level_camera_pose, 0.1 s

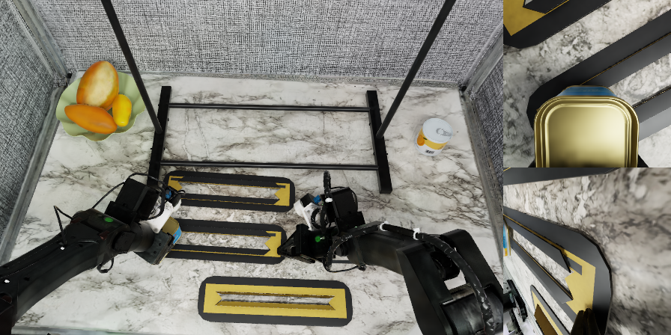R 72 880 293, -73 68 8, 68 74 -1, 0. L -204 854 309, 17 94 29, 84 2 -55, 54. Camera 893, 0 87 50, 100 0 0
R518720323427568508568574499000 L449714327517594529584502445054

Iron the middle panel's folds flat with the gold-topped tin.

R521726320434575505575566492000 L450713329519593531583502445043
